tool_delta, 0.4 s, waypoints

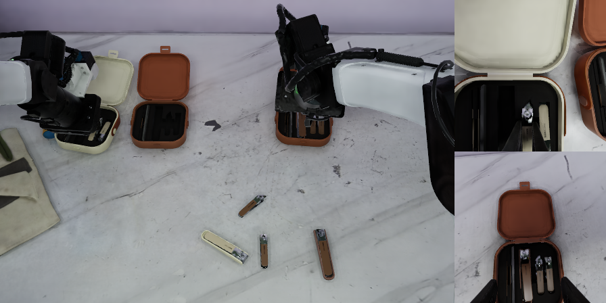R 144 645 597, 9 79 60, 99 -1 -14, 65. L -262 699 582, 21 89 40, 97 -14 -20, 10. Camera 724, -1 80 59, 100 1 0

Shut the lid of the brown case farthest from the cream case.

R516499519501503500501 L504504495499501500515
